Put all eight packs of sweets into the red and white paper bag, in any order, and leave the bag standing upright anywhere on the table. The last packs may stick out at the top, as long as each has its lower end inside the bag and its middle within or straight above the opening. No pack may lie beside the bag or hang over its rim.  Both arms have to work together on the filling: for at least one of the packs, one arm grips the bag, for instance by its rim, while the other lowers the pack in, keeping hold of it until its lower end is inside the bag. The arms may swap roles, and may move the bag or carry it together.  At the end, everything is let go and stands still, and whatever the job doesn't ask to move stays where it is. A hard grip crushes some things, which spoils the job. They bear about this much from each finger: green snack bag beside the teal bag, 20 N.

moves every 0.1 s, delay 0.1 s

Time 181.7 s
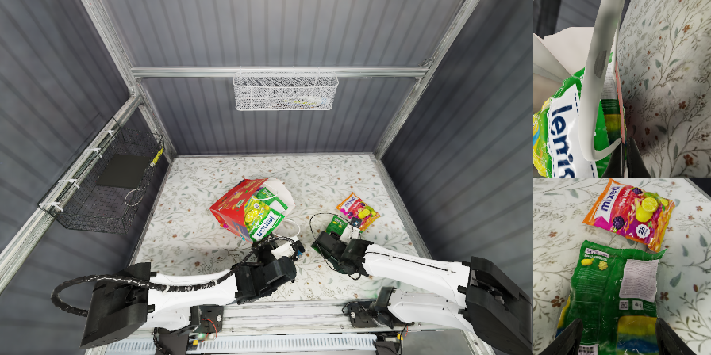C551 R572690322538569562587497450063 L502670320513537592539584462002

R495518513
R495515511500499503500
R495512508500499503500
R495511506
R496512505
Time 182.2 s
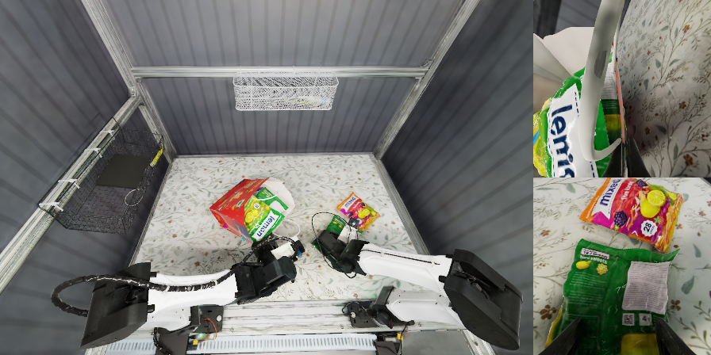C551 R572695325538568563587498451063 L502670320513537592539584462002

R497513504
R498514504
R497513504
R498510504
R498509502
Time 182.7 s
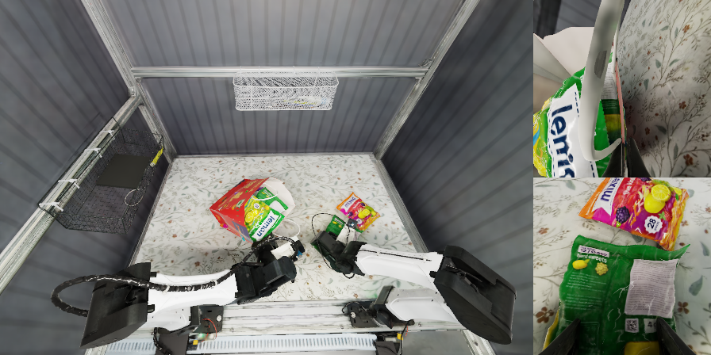C551 R572698326537567564587499451063 L502670320513537592539584462002

R498508501497499501500
R498508501497499501500
R498507501497499501500
R498507501497499501500
R498507500497499501500
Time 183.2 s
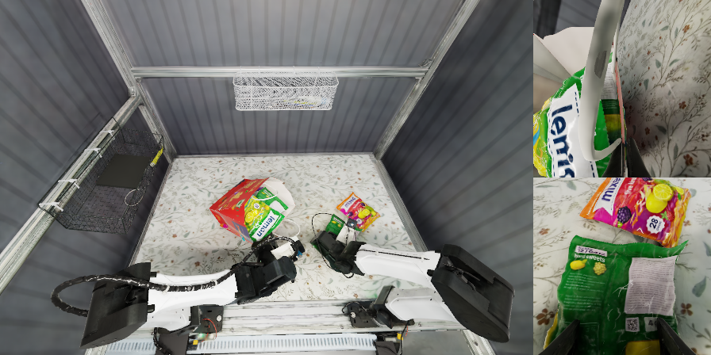C551 R572698327537567564587499451063 L502670320513537592539584461002

R498506499497499501500
R499506497497499501500
R500505496496499500500
R500505496496499500500
R501501498
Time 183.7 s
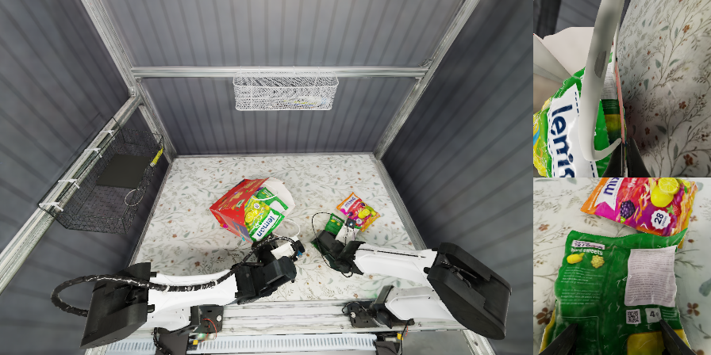C551 R571700327535569563587499451063 L502670320513537592539584461002

R502497500501501499495
R502497501501501499495
R502496501502501499493
R501496502502501500493
R501496502502501500493
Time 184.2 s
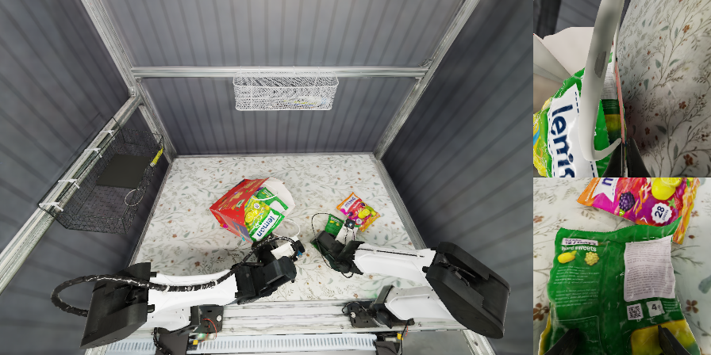C551 R571701326535571561588498452055 L502670320513537592539584461002

R500496502502501500493
R500496502502501500494
R500496502
R500496503
R500496503
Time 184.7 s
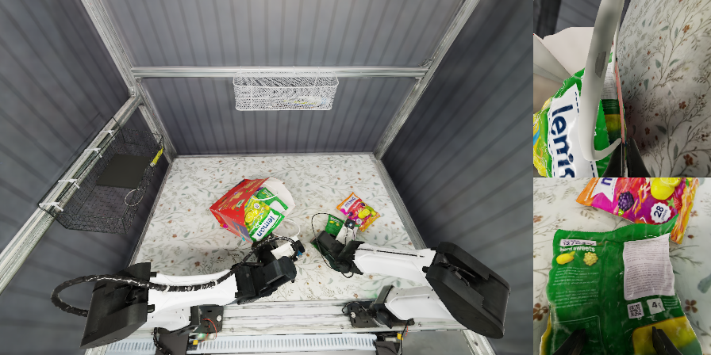C551 R571701326536571561588497452048 L502670320513537592539584461002

R500496503
R499497503
R499497503
R499497503
R499497503
R498497503
R498498502
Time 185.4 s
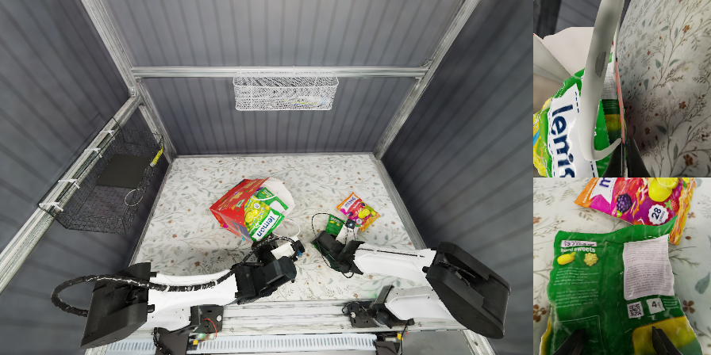C551 R572700326536570561587497451048 L502670320513537592539584461002

R498498502
hold
hold
R499500500501500500495
R499500500501500500495
R499500500501500501495
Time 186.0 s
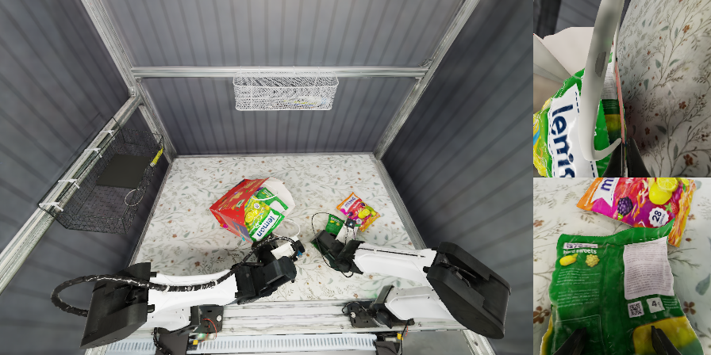C551 R572700326537570562587498451047 L502670320513537592539584461002

R500500500500500501507
hold
hold
hold
hold
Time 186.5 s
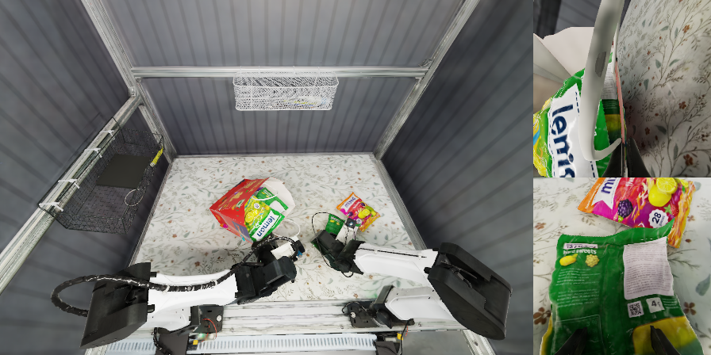C551 R571699327536569562587499451046 L502670320513537592539584461002

R500502499
R500502499
R500502499
R500502499
R501502499
R500502499
R500502499
R500502498
R500502498
R501502498
R501502499
R501502499
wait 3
R500492500
R500483500
R500468500500499499500
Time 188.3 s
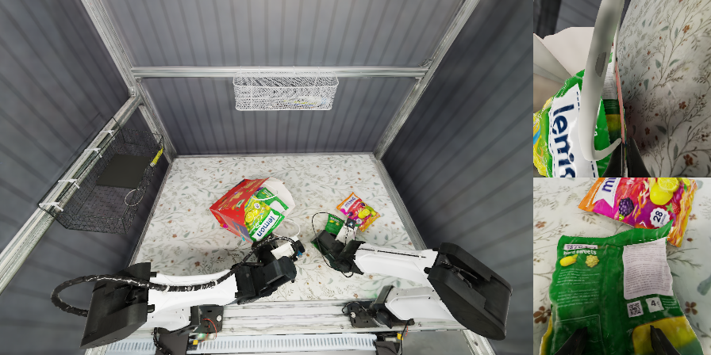C551 R571699326536570562587499451046 L502670320513537592539584462002

R499455502500498499500
R497444502498490498500
R499441500495483496500
R495442497492477494500
R489444496490474492500
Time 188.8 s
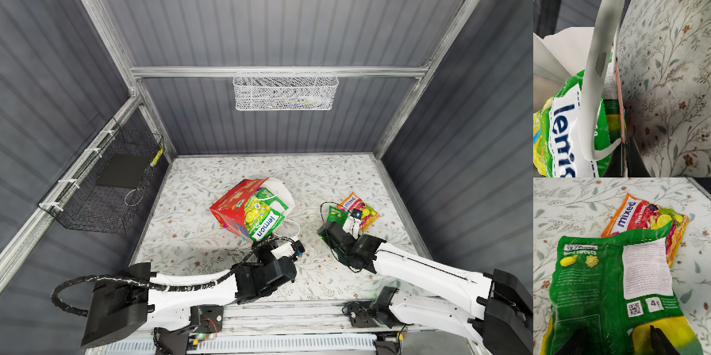C551 R570681328528569566591502460046 L502670320513537592539584462002

R479447496489472492500
R474449496489471492500
R471450496490471493500
R469450496490471494500
R466451495490470494500
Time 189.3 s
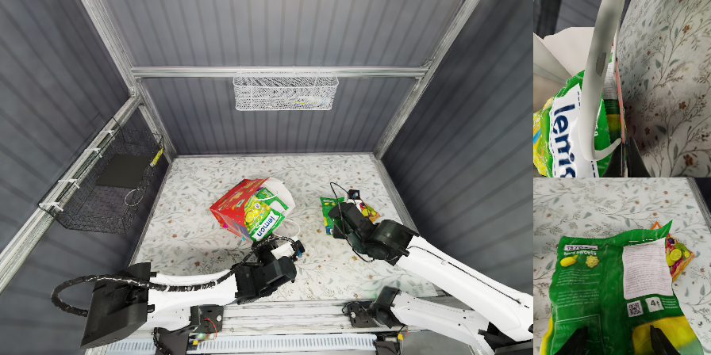C551 R562658328512574567599494490046 L502670320513537592539584462002

R465452495490470494500
R464453493491470495500
R464454493491470495500
R463459489491470495500
R462463486490470496500
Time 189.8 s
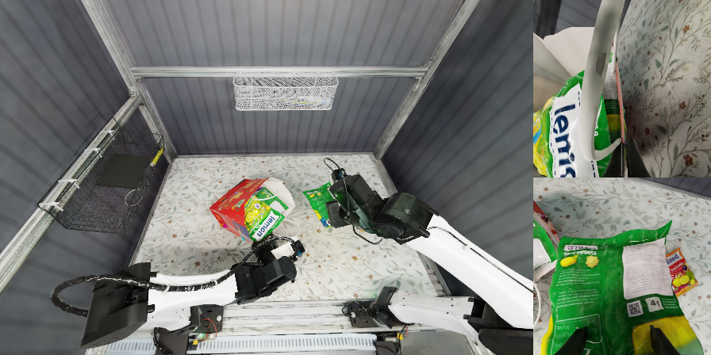C551 R550638329494579561596489524046 L502670320513537592539584462002

R461476479490470496500
R463486476491472496500
R470494477492477497500
R474499479494482498500
R478500482495487500500
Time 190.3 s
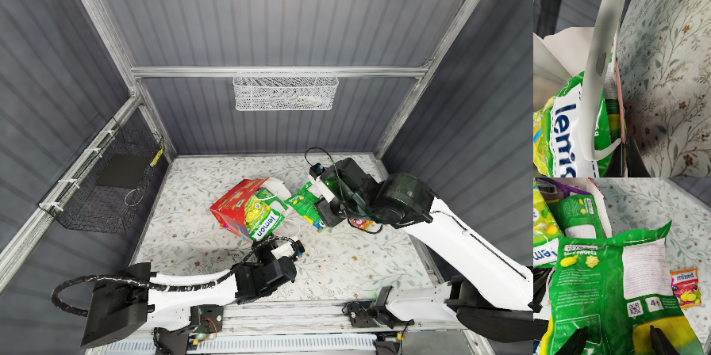C551 R537630324482585549583487554046 L502670320513537592539584462002

R479500484496489501500
R480499487497491502500
R482498490498492503500
R483497491499493503500
R483497492499494503500
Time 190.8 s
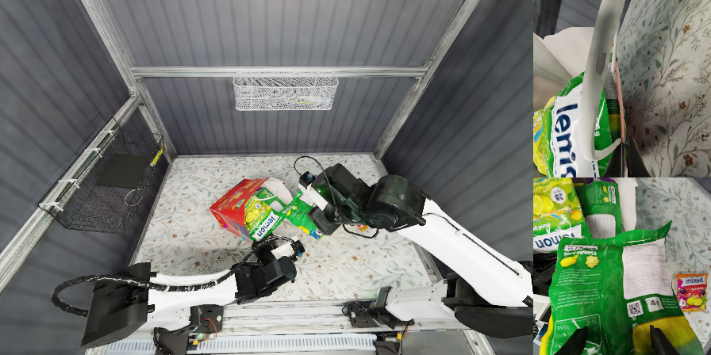C551 R533632319479587544577487563046 L502670320513537592539584462002

R483498492498494503500
R483498493498494503500
R485498494498495503500
R487496495499496504500
R488495496499497504500
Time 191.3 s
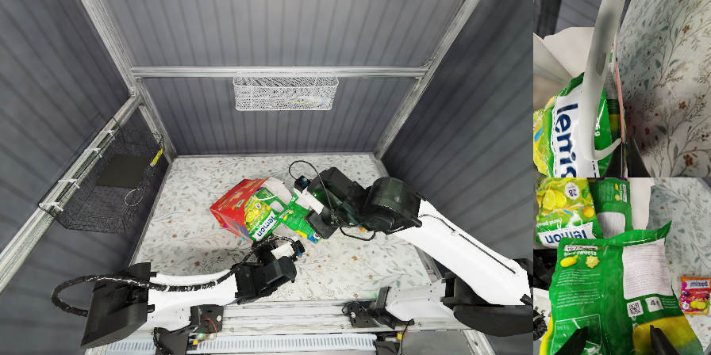C551 R530633316477588541573487567046 L502670320513537592539584462002

R489495497500497504500
R490495498500497504500
R490495498500497504500
R490495498500498504500
R490495499500498504500
R492495500500499503500
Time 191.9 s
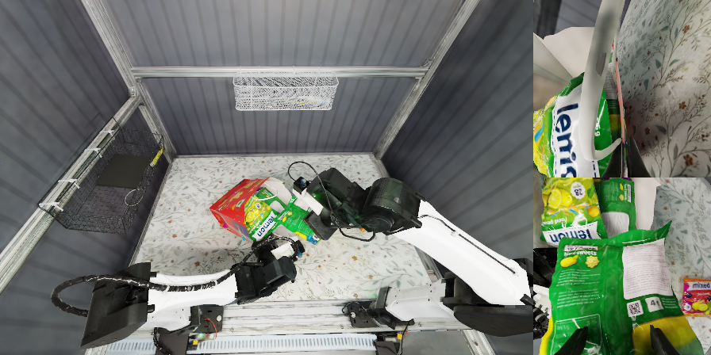C551 R529633316476588540572488569046 L502670320513537592539584462002

R494496501
R497497501
hold
hold
hold
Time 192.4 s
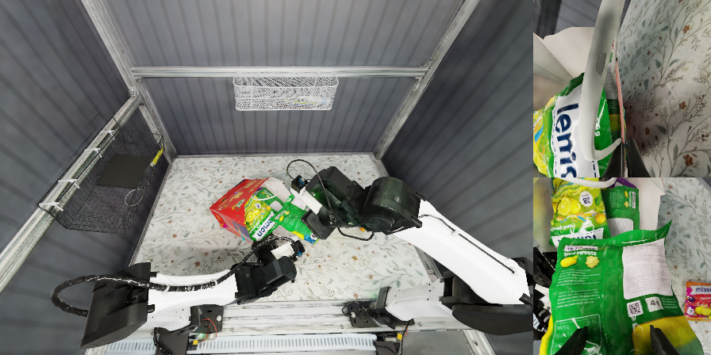C551 R528631316473588540571490569046 L502670320513537592539584462002

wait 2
R493513506
R486525511500502500500
R487525511
R484530515
R481528520
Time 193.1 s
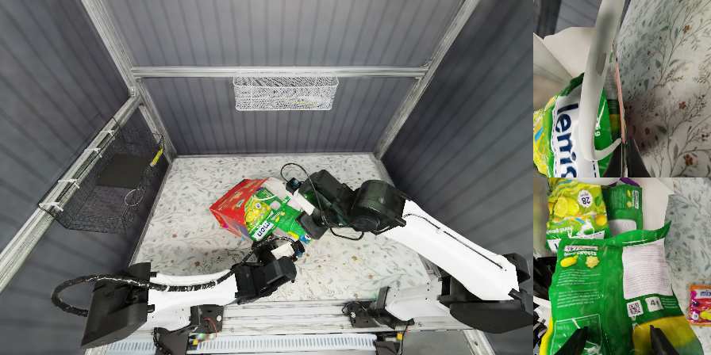C551 R524637318474588540571490569046 L502670320513537592539584462002

R484524518
R482524523
R481523528
R483521528
R481522530
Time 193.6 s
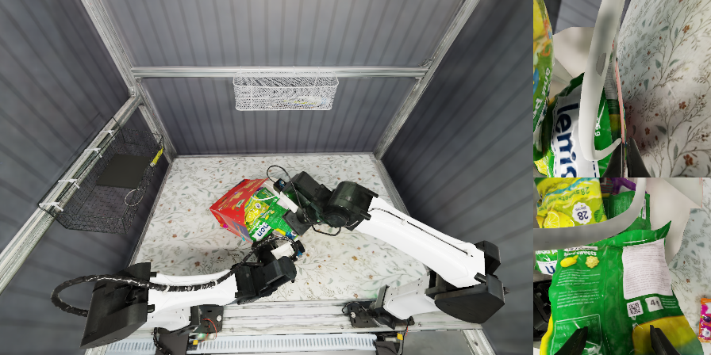C551 R517644323474588540572490569046 L502670320513537592539584462002

R477520532
R476516530502500502500
R472515530503500504500
R470512529504500505500 L502500498
R473510526504499505500 L502500498
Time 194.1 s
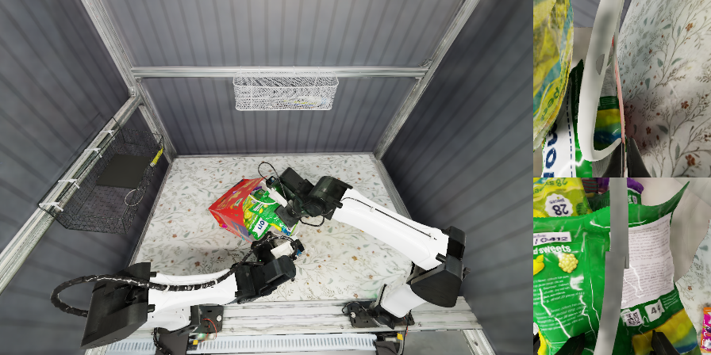C551 R512653333478590539573489568045 L501670321512536592539584462002

R483506519503500504500 L502500498
R483508519503500504500 L502500498
R481509520502500504500 L502500498
R480510521502500504500 L502500498
R479511522503500505500 L503500498
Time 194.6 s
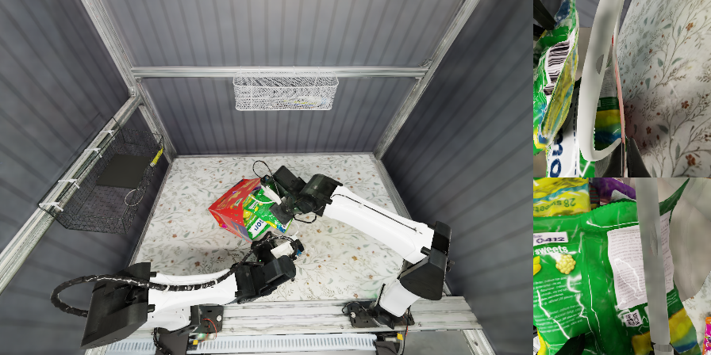C551 R509655335478590539572488568045 L501670321511536593539584462002

R479513521503500505500 L503500498
R478513522503501505500 L504500498
R476514524503501505500 L504500498
R476514523503501506500 L505500497
R478514521503501506500 L506500497499503499498
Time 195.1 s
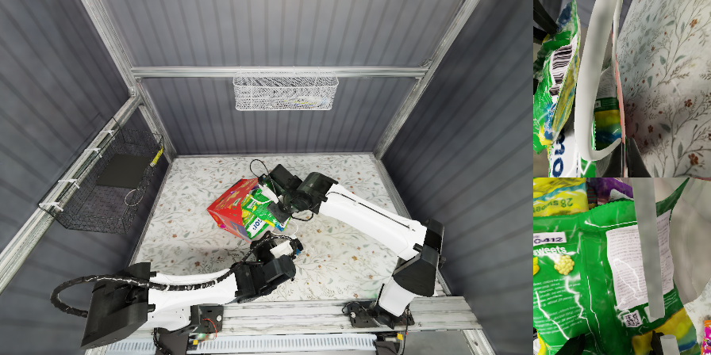C551 R507655337479590538571487569045 L500670321509536593539584463002

R480514520503501506500 L507500496499503498498
R480513520503501506500 L507500496499503498498
R480513520503501506500 L507500496499503498498
R480513520503501506500 L507500496499503499498
R480513520503501506500 L507500496499503498498
R480512520503501506500 L507500496499503498498
R480512520503502506500 L507500496499503498498
R480512520503502506500 L507500496499503498498
R481512520503502506500 L508500496499503498498
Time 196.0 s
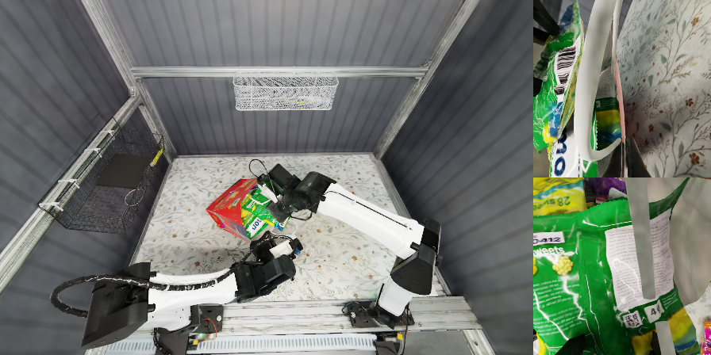C551 R507656337479590538571487569045 L500670321509536593539584464002

R481512519503502506500 L508500496499503498498
R481512519503502506500 L508500496499503498498
R481512519503502506519 L508500496499504498498
R481512519503501506519 L508500496499503498498
R480513518503501507511 L508500496499504498498
R479513516503501506500 L509499496499504498498
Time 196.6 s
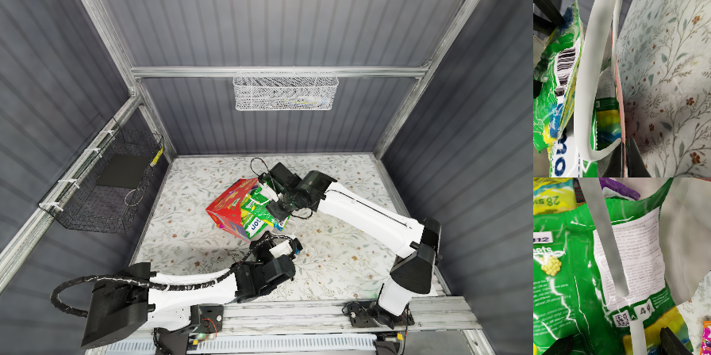C551 R508655338479590539572487569060 L499670321509536593539585464002

R479513517503501506500 L509500496499504498498
R480513517503501506500 L509499496499504498498
R479513517503501506500 L509500496499504498498
R479513517503501506500 L509500496499504498498
R479513517503501506500 L509500496499504498498
R479513517503501506500 L509500496499504498498
R479513517503501506500 L509500496499504498498
R479513517503501506500 L509500496499504498498
R479512517503501506500 L509500496499504498498
R479512517503501506500 L509500496499504498498
R479512517503501506495 L509499496499504498498
R479512517503501507495 L509500496499504498498
R479512517503501507494 L509499496499504498498
R479512517503501507500 L509499496499504498498
R480512517503501506500 L509500496499504498498
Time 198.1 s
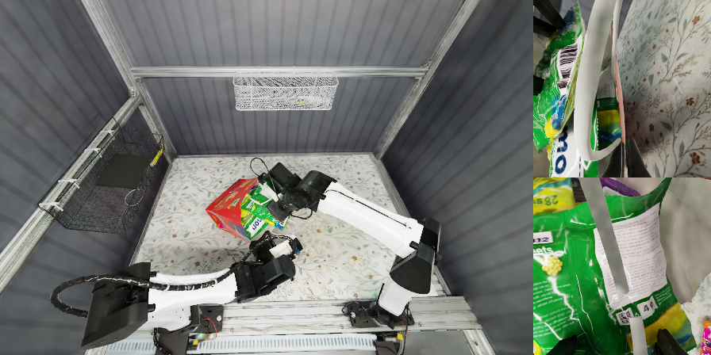C551 R508656339480590538572487569054 L499670321508536593539585464002

R480512517503501506500 L509500496499504498498
R480512517503501506500 L509500496499504498498
R480512517503501506500 L509500496499504498498
R480512517503501506500 L509500496499504498498
R480512517503501506500 L509500496499504498498
R480512517503501506500 L509500496499504498498
R480512517503501506500 L509500496499504498498
R480512517503501506500 L509500496499504498498
R480512517503501506500 L509499496499504498498
R480512517503501506500 L509500496499504498498
R480512517503501506500 L509500496499504498498
R485502512505501508500 L509500496499504498498
R491491507507501511500 L509500496499504498498
R501475499510501514500 L509500496499504498498
R511459490512501516500 L509500496499504498498
R525447481510501514500 L509500497499504498498
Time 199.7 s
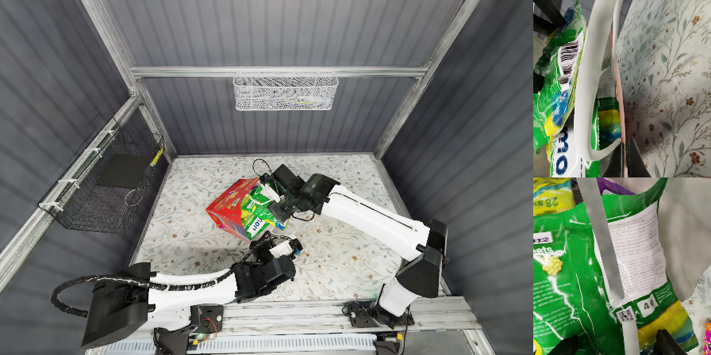C551 R509654338476588542572488568054 L500670321509536593539585464002

R537442473507501510500 L506499499499502498498
R544459474503501506500 L502499501
R550483475 L500498503500499497498
R551501479496501496500 L500498503500499496498
R551519489495501495500 L500498502500499496498
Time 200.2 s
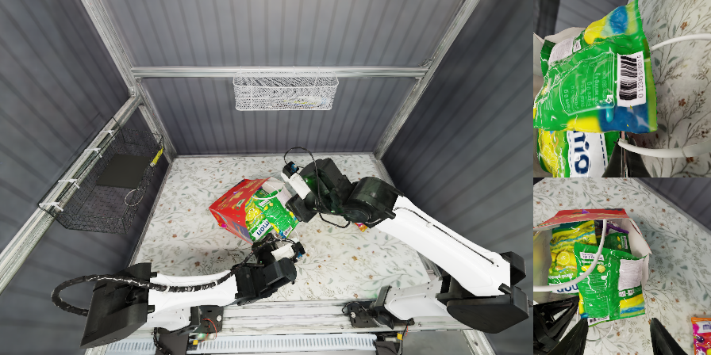C551 R520632330462576552574492566054 L502670320512537592536585461002

R549529497496500496500 L500499502500499497498
R546534502497499497500 L499499502
R530524502499498499500 L499499502
R525520504500496501500
R527520506501496502500
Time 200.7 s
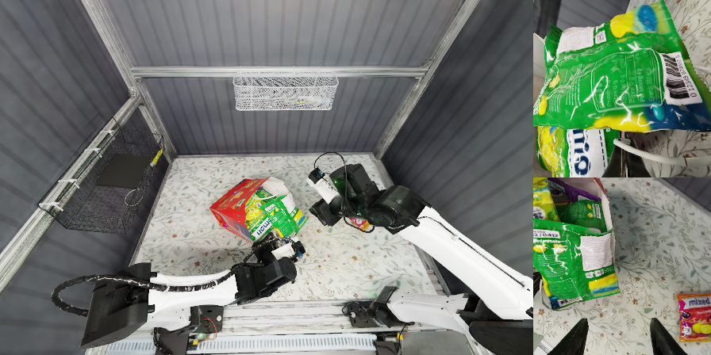C551 R538641331467579551577492563054 L502670320513536592538584461002

R534526507501497502500
R527520504501497502500
R523519503501496502500
R525520505502496503500
R530527505501496503500
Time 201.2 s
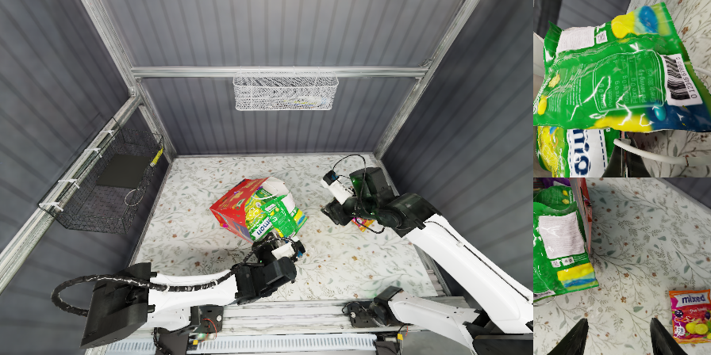C551 R550648335465578552578494562054 L502670320513536592539584461002

R525522503501496502500
R521520502501495502500
R523520504502494503500
R529526504502495503500
R523521502501496503500
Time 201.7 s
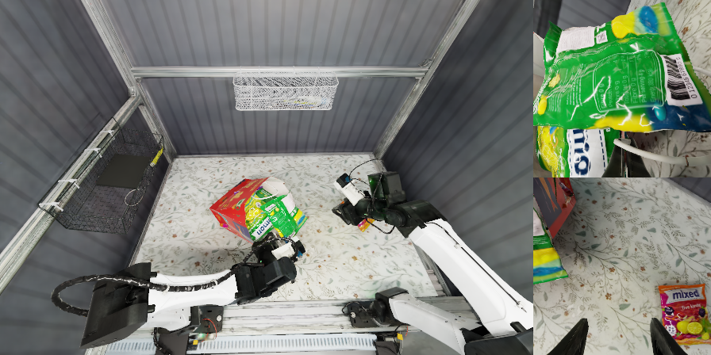C551 R563656339465577553580495560054 L502670320513536592539584461002

R520521501502494503500
R522521503502494504500
R528528504501495504500
R521525501499495503500
R518526501500494503500
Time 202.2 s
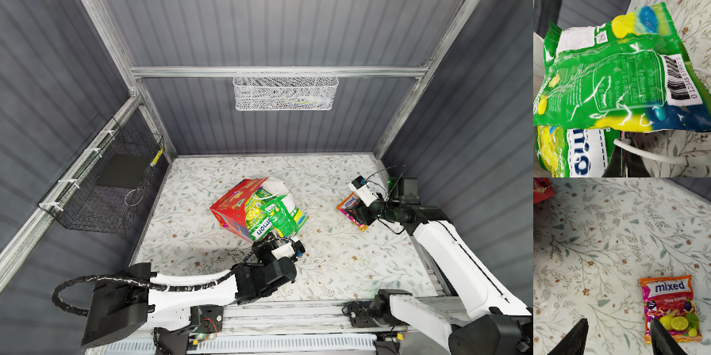C551 R576663343464575556581496558054 L502670320513536592539584461002

R521526502500494504500
R527531503500495504500
R520527500499496504500
R518525499500495504500
R520525500501495505500
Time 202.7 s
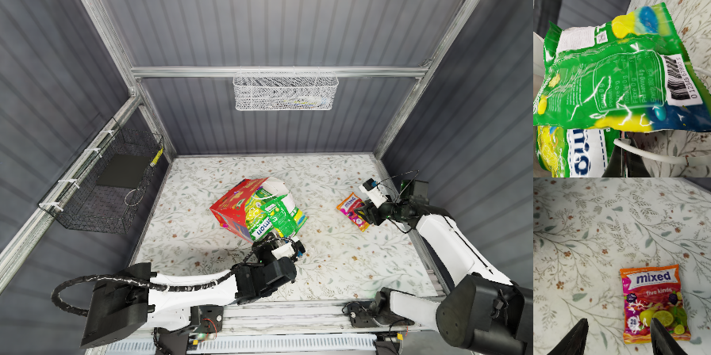C551 R588671347463574556581497558054 L502670320513536592539584461002

R524528502500496505500
R519526499500497505500
R513521498500495505500
R510517498501495505500
R509517497500496505500
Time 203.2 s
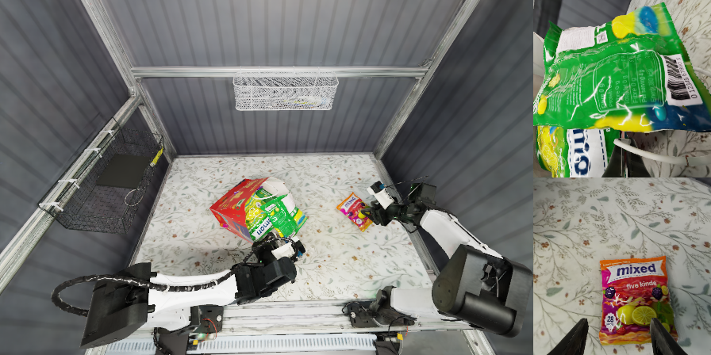C551 R598679350461572557581498559054 L502670320513536592539584461002

R509513498500497505500
R506508498501497504500
R504506498501497504500
R503506498501498504500
R503506497500498505500
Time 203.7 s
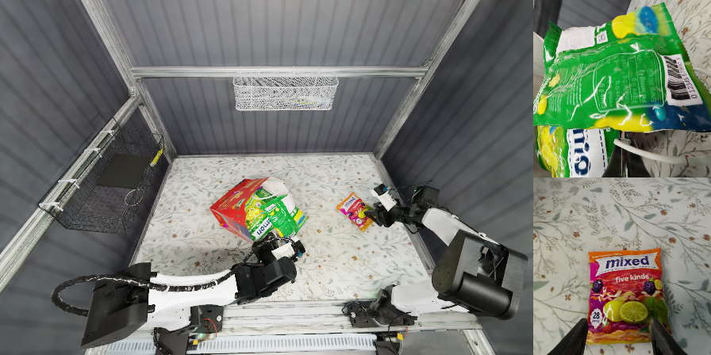C551 R603683352460571557581498559054 L502670320513536592539584461002

R503506497500498505500
R503506497499498505500
R500505496499498505500
R497504495499498504500
R495503493499498505500
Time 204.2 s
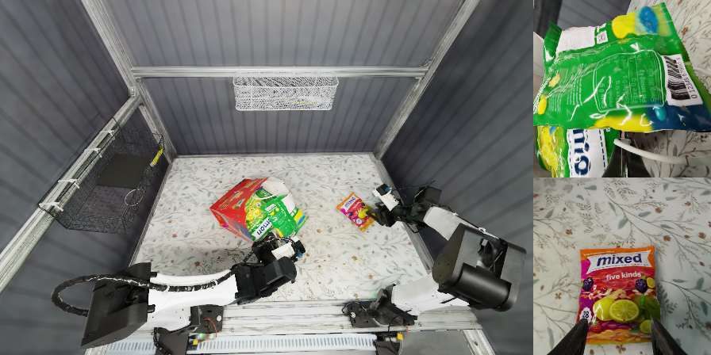C551 R606685353459571558580498559054 L502670320513536592539584461002

R495503493499498505500
R495503493499499505500
R495503493499499505500
R495504493498499504500
R495505493498499503500
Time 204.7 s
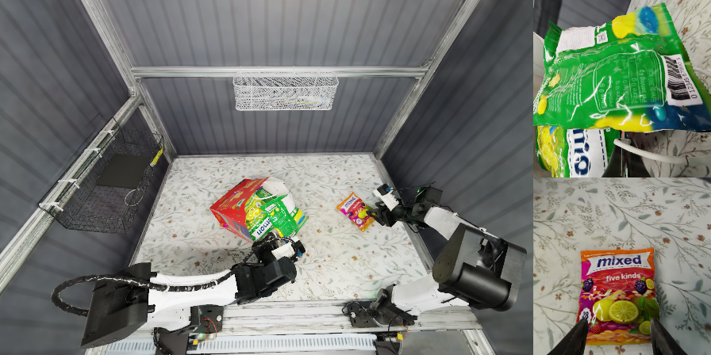C551 R606684353458570558580498560054 L502670320513536592539584461002

R495505493497499503500
R496505493497500502500
R497505495
R499503497
hold
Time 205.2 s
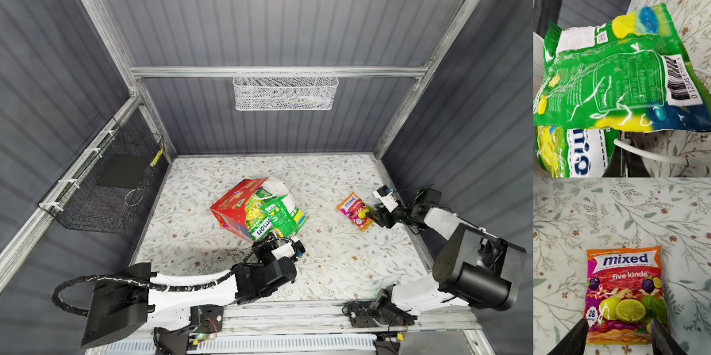C551 R604685351456569557579501561054 L502670320513536592539584461002

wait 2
L498498501499499499498
L496495502498499498499
L493488505496500496498
L490482508493500494498
L486476512491500491498
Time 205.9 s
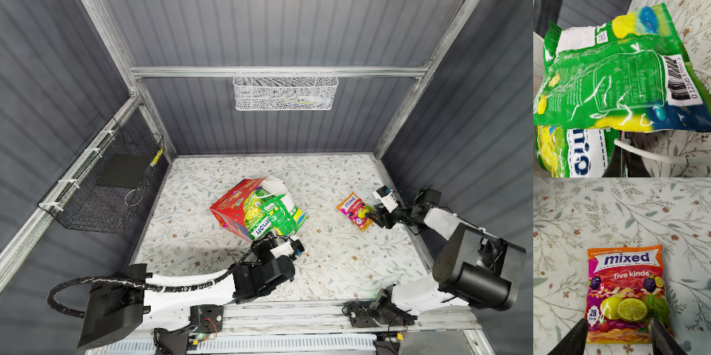C551 R604685351455569556579502561054 L501668321514538592541582460002

L484472515489499489498
L480469519487500487498
L476467522485500486498
L472466525483500484498
L470467526482501483499
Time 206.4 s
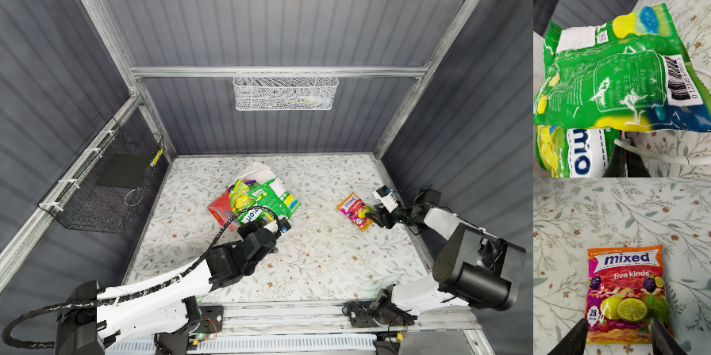C551 R604685351455569556579502561054 L493657328521548585555566450002

L471472524482502484498
L473477522483504485498
L481483515486505488498
L481486515487506489498
L482487518486506488498
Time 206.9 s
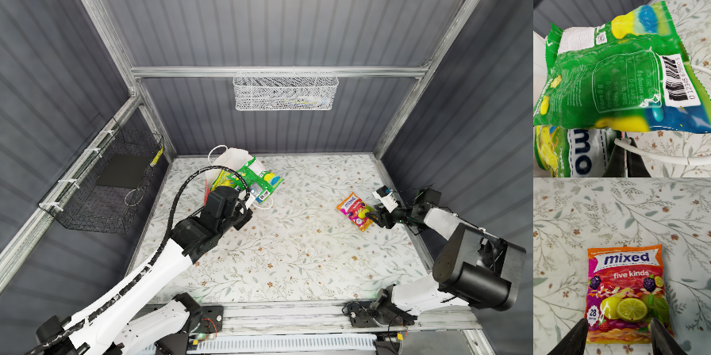C551 R604686351456570556579502561054 L479646340529557576571541442002

L485489517487507489498
L485492517487508489498
L486494515488508490498
L487495515489508490498
L493498510491508492498
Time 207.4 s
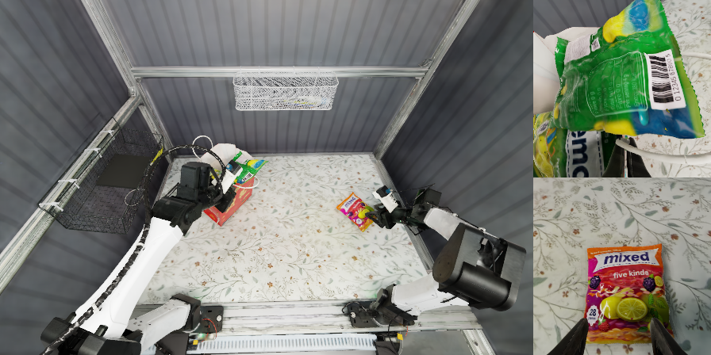C551 R604686351456570556580502561054 L469641349539562568577519439002

L496500507493508493498
L498500506494508494498
L499501505494508495498
L500501505494508495498
L501502503495508496498
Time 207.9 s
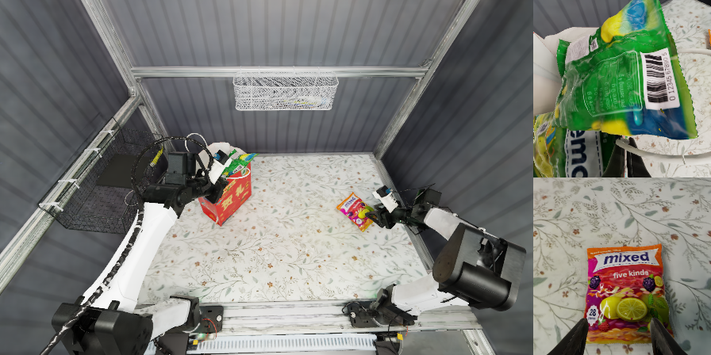C551 R605685351456570556580502561054 L463640354544564564578508438002

L502502503495508496498
L502502502496508496498
L502502503495507496498
L504503501496507496498
L506503499497507497498
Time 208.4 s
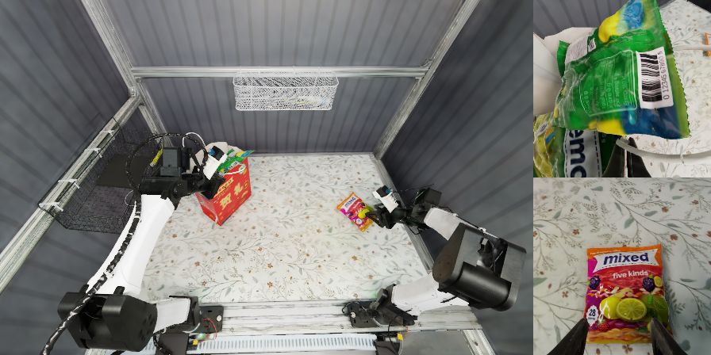C551 R605685351456570556580501561054 L461639356546564561578503438002

L507503498498507498498
L508503498498507498498
L508503497498507498498
L508503498498507498498
L508503497498506498498
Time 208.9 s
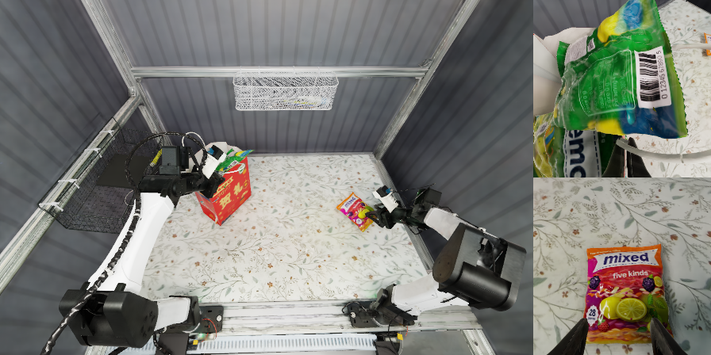C551 R605685351456570556580501561054 L460639357547564560578502437002

L507503497498505498498
L507503497498504498498
L506503497498503497498
L506503497497502497498
L506503497497502497498
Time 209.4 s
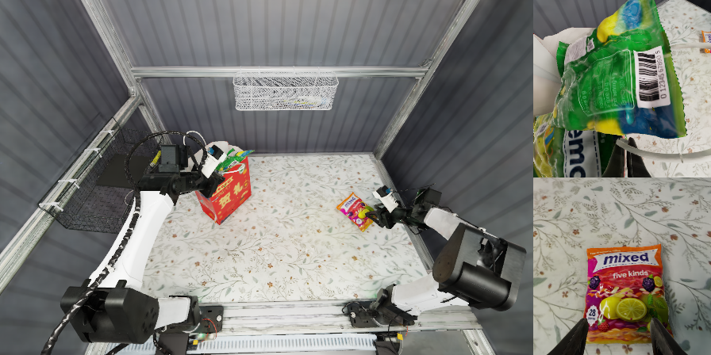C551 R605685351456570556580501561054 L460639357548564559576503435002

L506503497497502497498
L506503497498502497498
L505503496498502497498
L505503496498502497498
L505503497498501498498
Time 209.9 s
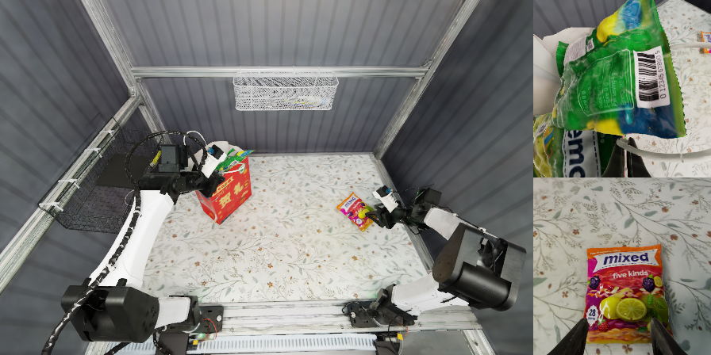C551 R605685351456570556580501561054 L461639357549564559575502434002

L504502497
L503502497
L502502497
L502502497
L502502497
L502502497
L502502497
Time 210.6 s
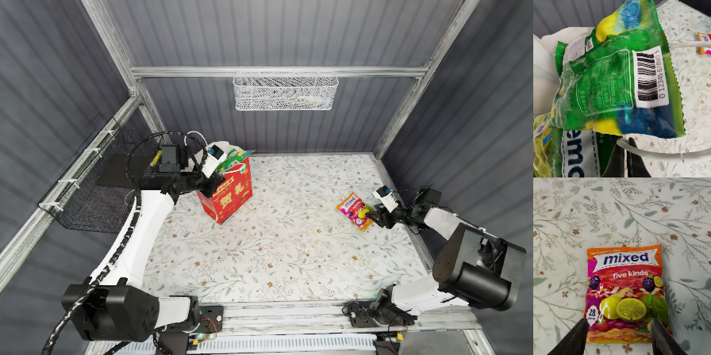C551 R605685351456570556580501561054 L461640357550564558575501434002

L501501497
L501502497
L501501497
L501501497
L500501498
L500501498
L499501498
L499501498
R487491497501497501495 L499501498
R475483494501495501495 L499501498
